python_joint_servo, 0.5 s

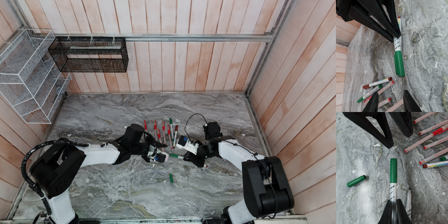R joints 10 87 45 -30 -36 -53, 272 -152 67, 14 63 -76, 94 -32 -9, 9. L joints -38 107 53 16 31 74, 309 -51 75, 21 -82 -53, -69 26 -68, 35. Camera -129 -61 878, 64 -1 -77, -2 -100 0
right.servo_j([0.177, 1.513, 0.792, -0.529, -0.629, -0.927])
right.gripper.move(0.009)
left.servo_j([-0.668, 1.862, 0.932, 0.272, 0.536, 1.299])
left.gripper.move(0.035)

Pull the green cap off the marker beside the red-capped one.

right.servo_j([0.174, 1.492, 0.794, -0.455, -0.652, -0.926])
right.gripper.move(0.000)
left.servo_j([-0.692, 1.888, 0.957, 0.305, 0.487, 1.263])
left.gripper.move(0.036)
